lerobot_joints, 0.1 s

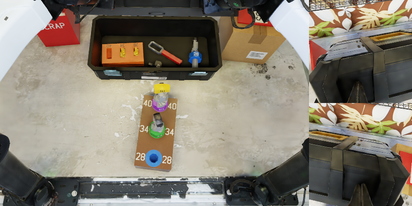R joints 24 101 106 -52 9 8, 442 -140 289, 67 13 -73, 21 -98 1, 0. L joints -26 104 108 -50 -10 -10, 450 116 294, 69 -15 -70, -22 -98 0, 0. Camera 4 9 721, 35 -2 -94, -1 -100 2
{"right_j1.pos": 23.8, "right_j2.pos": 101.2, "right_j3.pos": 105.6, "right_j4.pos": -51.9, "right_j5.pos": 8.6, "right_j6.pos": 8.0, "right_grip.pos": 0, "left_j1.pos": -26.1, "left_j2.pos": 103.6, "left_j3.pos": 108.1, "left_j4.pos": -50.1, "left_j5.pos": -9.7, "left_j6.pos": -10.1, "left_grip.pos": 0}

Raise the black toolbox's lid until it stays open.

{"right_j1.pos": 21.6, "right_j2.pos": 107.3, "right_j3.pos": 111.7, "right_j4.pos": -43.3, "right_j5.pos": 7.1, "right_j6.pos": 5.7, "right_grip.pos": 0, "left_j1.pos": -23.6, "left_j2.pos": 109.4, "left_j3.pos": 114.0, "left_j4.pos": -43.0, "left_j5.pos": -8.2, "left_j6.pos": -7.5, "left_grip.pos": 0}
